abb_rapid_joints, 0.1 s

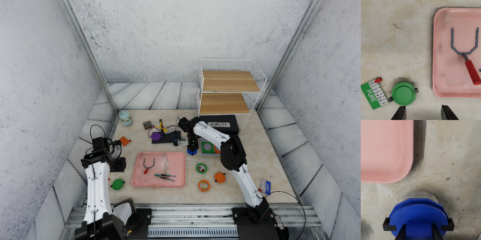R joints 39 138 123 -76 2 -52, 363 -18 45, 0 -3 -100, 100 1 -1, 24. L joints 22 59 56 -69 7 21, 197 364 157, 32 -1 -95, 0 -100 1, 37. Camera -135 56 890, 66 0 -75, -1 -100 0
T_ROB_R: MoveAbsJ [39.3,137.6,122.5,-76.3,1.5,-51.9], vmax, fine, tool0;
T_ROB_R: g_MoveTo 23.8;
T_ROB_L: MoveAbsJ [21.9,59.0,55.7,-69.3,7.1,20.6], vmax, fine, tool0;
T_ROB_L: g_MoveTo 36.5;

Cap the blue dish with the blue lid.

T_ROB_R: MoveAbsJ [39.2,138.2,122.6,-76.5,1.3,-52.0], vmax, fine, tool0;
T_ROB_R: g_MoveTo 16.8;
T_ROB_L: g_MoveTo 36.0;
